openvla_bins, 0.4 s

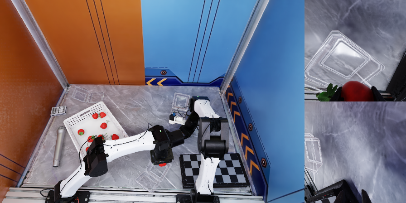R 159 198 924, -38 79 49, 50 -27 82, 22. L 50 301 841, 8 70 71, 99 -15 3, 37. Camera 920, -1 -64 -77

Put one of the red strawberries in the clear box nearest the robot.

128 128 128 128 128 128 61 127 128 128 128 128 128 71
